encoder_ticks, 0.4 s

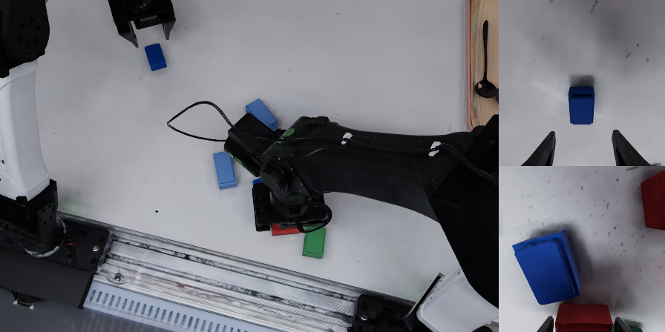R joints 62 98 53 -46 2 41, 126 -69 24, -1 -1 -100, 34 -94 1, 56. L joints -6 122 98 -66 0 -40, 402 257 69, -1 0 -100, 55 -84 -1, 53. Camera -97 -71 720, 40 11 -91, 25 -97 -1
2756,3161,2649,1523,2069,2520,56,1982,3438,3166,1294,2050,1598,53

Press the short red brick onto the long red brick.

2756,3167,2647,1529,2069,2520,33,1982,3438,3166,1294,2050,1598,52
